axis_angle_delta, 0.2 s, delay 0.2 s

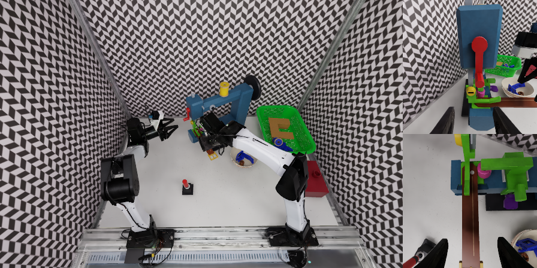R 377 47 206, 48 26 -84, 46 -89 -1, 65. L 453 213 258, 48 -88 0, -88 -48 -2, 44. Camera -120 72 884, 63 1 -78, -1 -100 -2

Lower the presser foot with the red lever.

right position: -1.4 -0.7 2.6; rotation: 0.79 -0.44 -0.43 1.2; gripper: 6.5
left position: -1.9 1.2 1.0; rotation: 0.01 -0.72 -0.69 1.9; gripper: 4.5
